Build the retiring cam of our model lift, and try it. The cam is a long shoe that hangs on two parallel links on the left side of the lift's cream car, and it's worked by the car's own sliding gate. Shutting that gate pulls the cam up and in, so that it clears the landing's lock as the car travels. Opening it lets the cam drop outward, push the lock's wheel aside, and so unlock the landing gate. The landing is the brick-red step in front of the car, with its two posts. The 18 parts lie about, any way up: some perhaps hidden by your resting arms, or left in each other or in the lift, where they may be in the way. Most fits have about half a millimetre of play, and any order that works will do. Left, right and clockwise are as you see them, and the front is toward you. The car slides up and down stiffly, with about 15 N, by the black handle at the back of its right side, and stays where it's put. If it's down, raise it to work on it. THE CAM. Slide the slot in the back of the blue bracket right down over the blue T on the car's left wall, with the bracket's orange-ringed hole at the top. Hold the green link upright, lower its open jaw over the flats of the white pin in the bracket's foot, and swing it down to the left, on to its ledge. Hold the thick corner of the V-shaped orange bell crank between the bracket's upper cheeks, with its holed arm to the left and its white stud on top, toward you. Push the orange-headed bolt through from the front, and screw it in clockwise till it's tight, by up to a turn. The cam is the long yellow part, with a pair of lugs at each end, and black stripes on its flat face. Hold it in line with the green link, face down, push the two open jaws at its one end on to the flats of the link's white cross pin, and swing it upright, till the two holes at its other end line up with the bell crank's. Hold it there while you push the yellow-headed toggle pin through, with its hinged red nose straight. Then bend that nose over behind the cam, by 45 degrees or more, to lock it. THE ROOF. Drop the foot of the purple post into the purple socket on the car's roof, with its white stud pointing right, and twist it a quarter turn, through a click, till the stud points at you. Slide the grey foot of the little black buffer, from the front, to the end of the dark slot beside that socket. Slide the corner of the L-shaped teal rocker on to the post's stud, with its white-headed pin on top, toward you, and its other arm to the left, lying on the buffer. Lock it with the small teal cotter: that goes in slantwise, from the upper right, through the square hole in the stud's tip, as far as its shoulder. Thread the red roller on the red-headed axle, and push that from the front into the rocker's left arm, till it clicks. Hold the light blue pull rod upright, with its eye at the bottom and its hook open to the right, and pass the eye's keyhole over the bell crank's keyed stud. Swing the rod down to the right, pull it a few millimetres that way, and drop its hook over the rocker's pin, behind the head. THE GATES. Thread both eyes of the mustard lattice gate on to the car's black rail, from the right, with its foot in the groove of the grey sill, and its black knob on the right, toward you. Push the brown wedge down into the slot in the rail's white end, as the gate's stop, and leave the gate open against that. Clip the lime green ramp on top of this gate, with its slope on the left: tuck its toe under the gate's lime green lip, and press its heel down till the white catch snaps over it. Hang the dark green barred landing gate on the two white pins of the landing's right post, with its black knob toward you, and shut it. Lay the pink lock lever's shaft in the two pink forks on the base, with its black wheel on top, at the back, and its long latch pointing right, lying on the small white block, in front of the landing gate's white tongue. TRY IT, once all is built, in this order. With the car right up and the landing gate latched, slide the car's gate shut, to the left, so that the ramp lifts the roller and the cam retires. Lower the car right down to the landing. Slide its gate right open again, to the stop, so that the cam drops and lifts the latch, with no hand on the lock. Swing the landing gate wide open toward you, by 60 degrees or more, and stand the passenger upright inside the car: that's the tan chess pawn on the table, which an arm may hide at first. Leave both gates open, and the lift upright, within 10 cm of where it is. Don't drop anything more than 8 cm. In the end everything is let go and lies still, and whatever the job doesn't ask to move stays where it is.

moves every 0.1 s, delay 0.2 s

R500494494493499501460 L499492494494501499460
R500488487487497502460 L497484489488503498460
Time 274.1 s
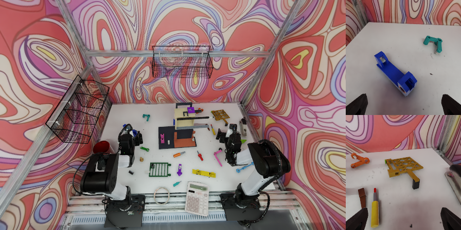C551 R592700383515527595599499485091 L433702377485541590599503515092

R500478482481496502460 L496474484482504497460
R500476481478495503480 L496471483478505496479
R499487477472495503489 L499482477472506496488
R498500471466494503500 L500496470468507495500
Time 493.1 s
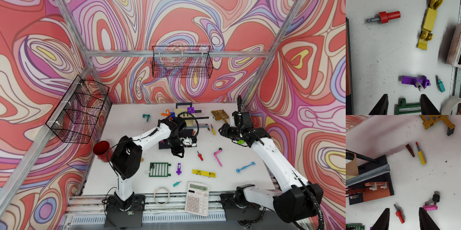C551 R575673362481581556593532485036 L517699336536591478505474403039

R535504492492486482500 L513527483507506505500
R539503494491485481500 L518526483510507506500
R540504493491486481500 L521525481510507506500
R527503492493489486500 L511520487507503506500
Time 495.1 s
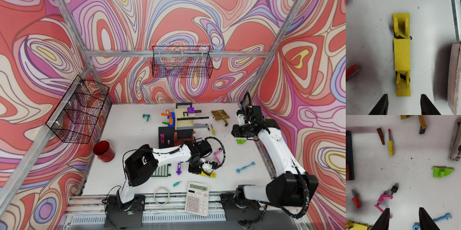C551 R592675360495591542600505502036 L538710319528596493479499402039

L493505501500497504500
L493505501500497504500
L494504500500498503500
L495503499499499503500
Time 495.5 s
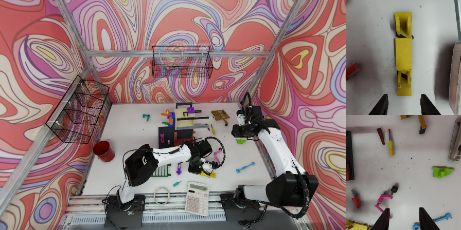C551 R592675360495591542600505502036 L538711320527596494480499402039

L496502499
L497502499
hold
hold
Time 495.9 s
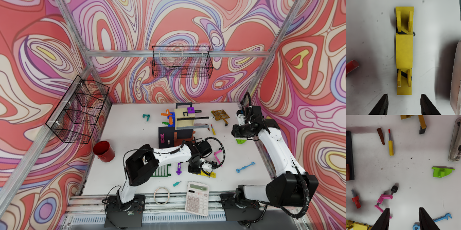C551 R592675360495591542600505502036 L537712319525597494481499402039

hold
hold
L501498500
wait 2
L503507500
L505513500
L504515500
L504516500
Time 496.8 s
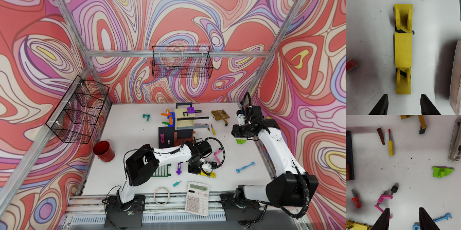C551 R592675360495591542600505502036 L537712319524597494481498402039

L504515499
L504514499
L502515498
L501516497
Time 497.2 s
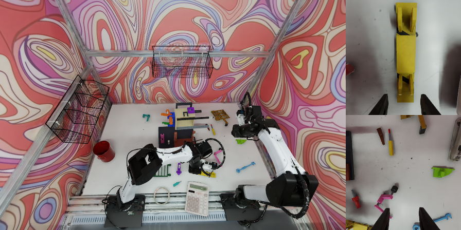C551 R592675360495591542600505502036 L539715320525597494481499402039

L501516496
L500517495
L499515495
L497512495
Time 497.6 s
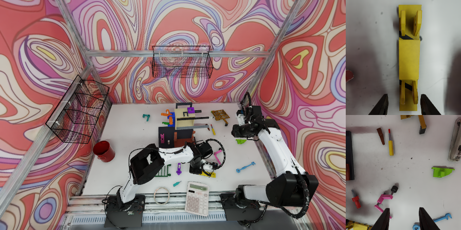C551 R592675360495591542600505502036 L540718321525597494481499402039

L497509496
L496508496
L496508496
L496508495
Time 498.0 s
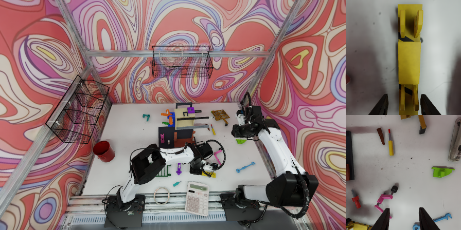C551 R592675360495591542600505502036 L540719320525597494481499402039

L497507496
L499504497
hold
hold
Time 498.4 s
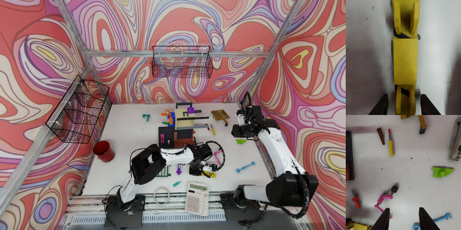C551 R592675360495591542600505502036 L539721319524597494481498402039

hold
hold
L499501500500500500460
L499500500500500500460
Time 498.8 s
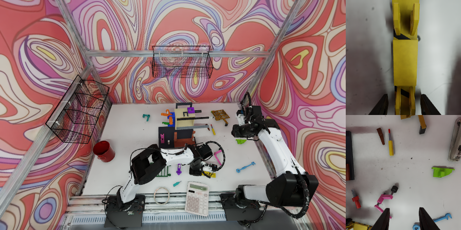C551 R592675360495591542600505502036 L540721319524597494481498402039

L499500500500500500481
L499500500500500500480
L499500500500500500480
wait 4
R500500500500500500492 L499489500
R500500500500500500492 L499477500
L502468504498497497490
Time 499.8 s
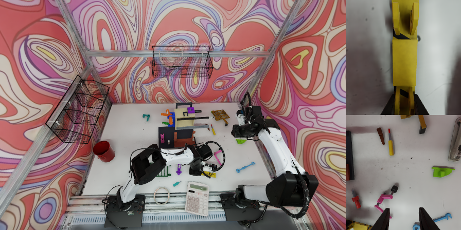C551 R592675360495591542600505502033 L540721319525597494481498402020

L507458508496493494490
L513451514494489489490
L519445520493487484490
L520441526494485481490
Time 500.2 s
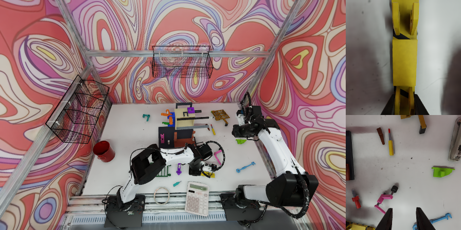C551 R592675360495591542600505502029 L538719319522597491485494401020

L520440527494485480490
R493500498503495497500 L515444526494485481490
R487500496506489494500 L512446527495484482490
R481498495510484490500 L505455522493485485490
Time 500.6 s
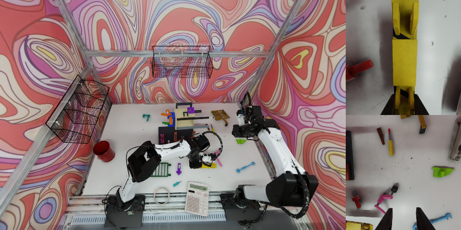C551 R592676360495591542600504502029 L540710327534593489501488401020

R477493497514479488500 L501461517492485488490
R478492500516478487500 L498468510490487491490
R479492501516478487500 L493473503488488493490
R479493502516478486500 L489476498487488495490
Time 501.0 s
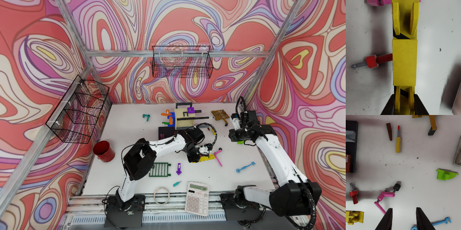C551 R585677356495588548598495519029 L537706333540591488517480404020

R478492503516478486500 L486478496486488496490
R478492503517478486500 L484476498487487496490
R479491503517478487500 L483473500488487495490
R479491502517478487500 L482469503490485494490
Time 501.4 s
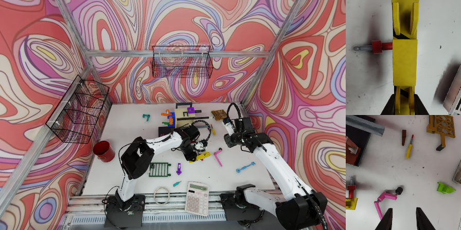C551 R578678354493582557590480539029 L531706333540590481530468410020

R478490502518478487500 L482466506491485494490
R477490502518478487500 L483462510494484493490
R476490502518478487500 L482461513496483492490
R476489502518479487500 L481461515498483492490
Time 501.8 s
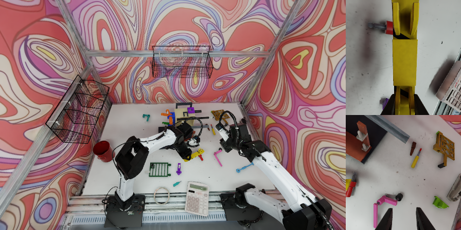C551 R571678352488575565576465555029 L524703336543588480545460420020

R476489502518479487500 L481460516500483492490
R476489501518479487500 L483460517502484491490
R476488501518479487500 L483461516503485491490
R476488501518479487500 L483465515504488492490
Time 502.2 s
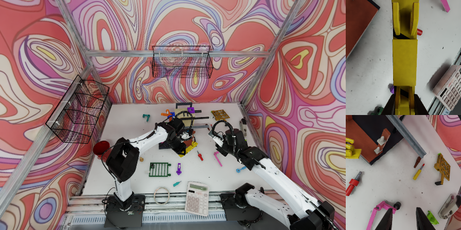C551 R564679350481568571557449564029 L516696341549586488558457430020

R475488501518479488500 L485467514504490492490
R475489500518478488500 L492473509504494493490
R474488500518478488500 L498478505503497494490
R474488499519478488500 L503481502503500494490
